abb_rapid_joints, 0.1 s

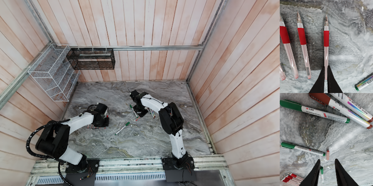R joints 35 118 92 -59 0 82, 336 -68 51, 6 5 -100, -73 -67 -8, 36. L joints -21 91 47 -35 -1 -19, 275 204 17, 20 -5 -98, -4 -100 5, 8. Camera -122 -56 889, 63 -2 -78, -3 -100 0
T_ROB_R: MoveAbsJ [34.8,118.4,92.3,-59.1,0.1,82.1], vmax, fine, tool0;
T_ROB_R: g_MoveTo 36.5;
T_ROB_L: MoveAbsJ [-20.6,90.5,47.3,-34.6,-1.1,-19.0], vmax, fine, tool0;
T_ROB_L: g_MoveTo 7.5;

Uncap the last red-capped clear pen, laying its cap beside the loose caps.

T_ROB_R: MoveAbsJ [34.6,118.8,92.3,-59.6,-0.1,81.9], vmax, fine, tool0;
T_ROB_R: g_MoveTo 36.4;
T_ROB_L: MoveAbsJ [-20.3,90.8,47.0,-33.7,-5.1,-19.9], vmax, fine, tool0;
T_ROB_L: g_MoveTo 0.0;
